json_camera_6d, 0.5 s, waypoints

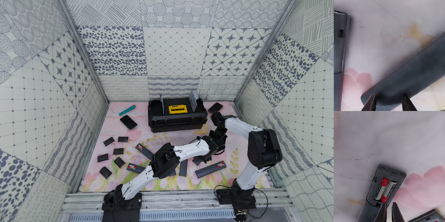R 312 219 905, -4 69 72, 91 33 -26, 5. L 203 300 863, -4 50 86, 100 -1 6, 30. Camera 877, 2 -65 -76
{"right": {"position": [0.312, 0.219, 0.905], "rotation": [0.419, -0.647, 0.637, 0.907, 0.329, -0.262], "gripper": 0.005}, "left": {"position": [0.203, 0.300, 0.863], "rotation": [-0.039, -0.864, 0.503, 0.998, -0.011, 0.058], "gripper": 0.030}}

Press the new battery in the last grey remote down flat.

{"right": {"position": [0.312, 0.219, 0.905], "rotation": [0.417, -0.648, 0.637, 0.908, 0.328, -0.261], "gripper": 0.005}, "left": {"position": [0.131, 0.301, 0.793], "rotation": [-0.364, -0.868, 0.338, 0.921, -0.280, 0.272], "gripper": 0.028}}
